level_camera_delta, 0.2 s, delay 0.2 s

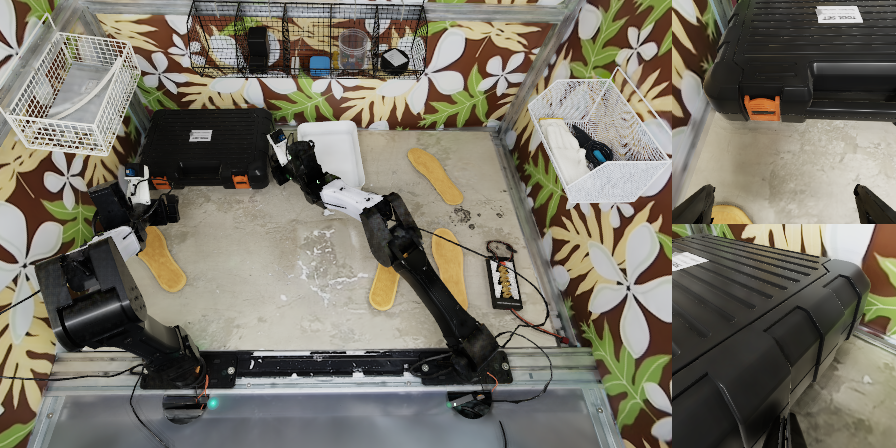R -160 823 724, -62 34 70, 75 1 66, 0. L -432 768 531, -5 56 83, 100 -1 6, 90. Camera 871, 2 85 52, 100 -2 0

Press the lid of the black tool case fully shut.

R541450456504504502541 L500500500500500500500
